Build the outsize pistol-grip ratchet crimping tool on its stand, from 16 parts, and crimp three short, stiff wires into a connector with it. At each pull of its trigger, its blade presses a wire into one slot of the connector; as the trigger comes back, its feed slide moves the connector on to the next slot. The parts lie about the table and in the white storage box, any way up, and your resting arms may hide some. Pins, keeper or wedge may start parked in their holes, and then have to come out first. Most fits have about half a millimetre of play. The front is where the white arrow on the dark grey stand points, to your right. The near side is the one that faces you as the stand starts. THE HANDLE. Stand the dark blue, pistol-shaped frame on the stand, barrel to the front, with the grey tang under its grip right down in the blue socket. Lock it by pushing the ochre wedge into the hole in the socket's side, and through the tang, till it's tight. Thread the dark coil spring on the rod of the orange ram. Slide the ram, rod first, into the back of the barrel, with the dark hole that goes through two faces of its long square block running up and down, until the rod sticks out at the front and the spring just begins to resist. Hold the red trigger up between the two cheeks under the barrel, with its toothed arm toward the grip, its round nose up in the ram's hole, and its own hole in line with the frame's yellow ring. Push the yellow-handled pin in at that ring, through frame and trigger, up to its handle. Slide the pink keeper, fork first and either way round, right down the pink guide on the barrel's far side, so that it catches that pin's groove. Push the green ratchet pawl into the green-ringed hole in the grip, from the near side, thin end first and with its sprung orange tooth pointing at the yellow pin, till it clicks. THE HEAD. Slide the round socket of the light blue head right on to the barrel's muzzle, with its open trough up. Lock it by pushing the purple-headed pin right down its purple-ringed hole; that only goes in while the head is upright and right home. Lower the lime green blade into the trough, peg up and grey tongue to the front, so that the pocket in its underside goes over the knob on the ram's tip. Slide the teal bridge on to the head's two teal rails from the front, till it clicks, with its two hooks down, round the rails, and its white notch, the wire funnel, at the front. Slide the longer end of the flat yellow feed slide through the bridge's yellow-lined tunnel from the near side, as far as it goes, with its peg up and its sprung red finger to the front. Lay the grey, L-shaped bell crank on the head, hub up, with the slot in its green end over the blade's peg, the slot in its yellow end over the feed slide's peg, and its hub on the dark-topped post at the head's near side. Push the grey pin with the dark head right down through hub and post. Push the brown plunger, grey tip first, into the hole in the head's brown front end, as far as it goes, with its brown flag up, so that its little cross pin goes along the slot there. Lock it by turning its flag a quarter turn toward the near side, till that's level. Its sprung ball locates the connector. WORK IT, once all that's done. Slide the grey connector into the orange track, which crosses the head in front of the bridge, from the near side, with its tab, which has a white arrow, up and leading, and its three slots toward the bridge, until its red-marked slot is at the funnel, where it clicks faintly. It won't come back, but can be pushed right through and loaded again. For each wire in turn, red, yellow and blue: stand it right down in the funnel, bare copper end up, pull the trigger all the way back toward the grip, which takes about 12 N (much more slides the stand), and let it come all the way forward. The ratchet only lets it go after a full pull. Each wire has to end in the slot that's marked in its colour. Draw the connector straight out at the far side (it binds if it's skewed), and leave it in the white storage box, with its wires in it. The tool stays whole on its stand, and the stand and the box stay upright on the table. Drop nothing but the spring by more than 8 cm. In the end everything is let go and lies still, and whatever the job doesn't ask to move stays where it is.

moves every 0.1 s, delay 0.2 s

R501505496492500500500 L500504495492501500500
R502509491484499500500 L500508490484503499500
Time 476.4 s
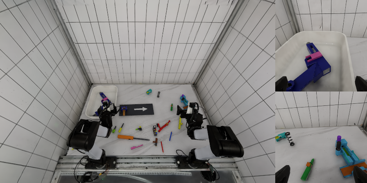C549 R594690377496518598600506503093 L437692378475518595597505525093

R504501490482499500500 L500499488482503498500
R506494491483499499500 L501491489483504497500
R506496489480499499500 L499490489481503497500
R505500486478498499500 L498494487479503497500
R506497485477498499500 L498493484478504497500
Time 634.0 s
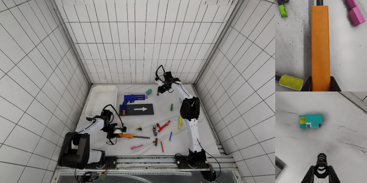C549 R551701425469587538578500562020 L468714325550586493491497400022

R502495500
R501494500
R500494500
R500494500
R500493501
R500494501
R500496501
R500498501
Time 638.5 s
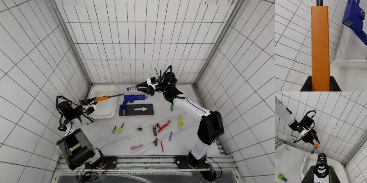C549 R499625366400497492494461592020 L427659368566507575534586462022

R491508493498496500490
R491508493498496500490
R492508495498497500490
R493508498497498499490
R495508500497499499490
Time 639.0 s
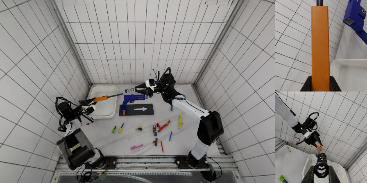C549 R496625363401497489491460591020 L427659368565507575535586462022

R496508501497499499490
R496508501497499499490
R496508501497499499490
R496508501497499499490
R497508501497499499490
R497507502
R498507503
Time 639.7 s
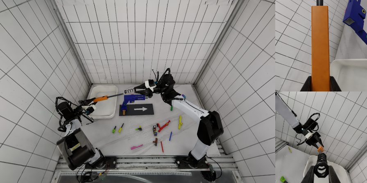C549 R496626362401496488490460591020 L427659368565507575535586462022

R498506503
R498505502
R499502501
hold
hold
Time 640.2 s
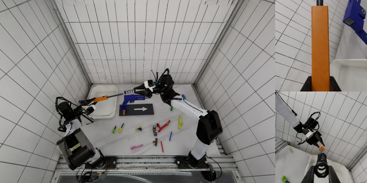C549 R495627363401497488490462592020 L427659368565507575535585462022

hold
R498500500501501500490
R496501500501502501490
R494503499
R493504500
R495503502
R498501504501503500490
R500501505500503500490
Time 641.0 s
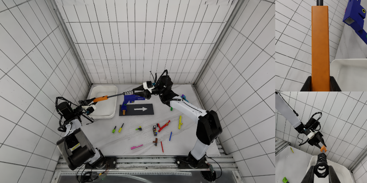C549 R493628361401497487489462592020 L427659368565507576535585462022

R500501505501503500490
R500501505500503500490
R500501505500503500490
R500501504
R500502503
R500502502
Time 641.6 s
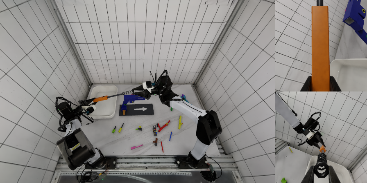C549 R493628362401496488491462592020 L427659368565507576535585462022

R500502501
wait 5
R499501500
R498501500
R498502501
R498501500
hold
